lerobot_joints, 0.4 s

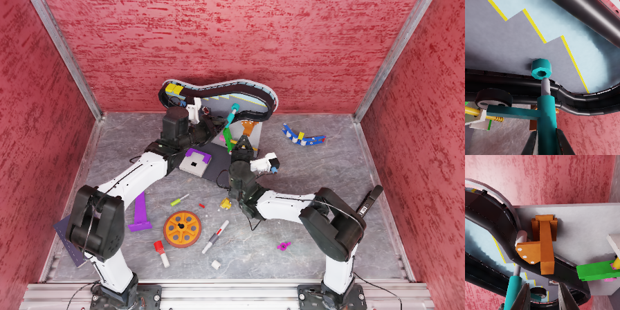R joints 48 108 59 47 54 92, 426 -42 232, 99 -11 0, 0 1 -100, 25. L joints -23 101 76 10 27 -59, 460 26 281, 60 -77 -23, -19 -41 89, 17. Camera -132 21 962, 57 -3 -82, -1 -100 3
{"right_j1.pos": 47.9, "right_j2.pos": 108.3, "right_j3.pos": 59.4, "right_j4.pos": 47.5, "right_j5.pos": 54.1, "right_j6.pos": 92.1, "right_grip.pos": 27, "left_j1.pos": -22.7, "left_j2.pos": 100.6, "left_j3.pos": 75.8, "left_j4.pos": 10.1, "left_j5.pos": 27.4, "left_j6.pos": -59.5, "left_grip.pos": 19}

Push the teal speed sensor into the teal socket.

{"right_j1.pos": 47.9, "right_j2.pos": 108.3, "right_j3.pos": 59.4, "right_j4.pos": 47.5, "right_j5.pos": 54.1, "right_j6.pos": 92.1, "right_grip.pos": 27, "left_j1.pos": -22.6, "left_j2.pos": 101.0, "left_j3.pos": 76.4, "left_j4.pos": 9.5, "left_j5.pos": 26.7, "left_j6.pos": -59.1, "left_grip.pos": 0}
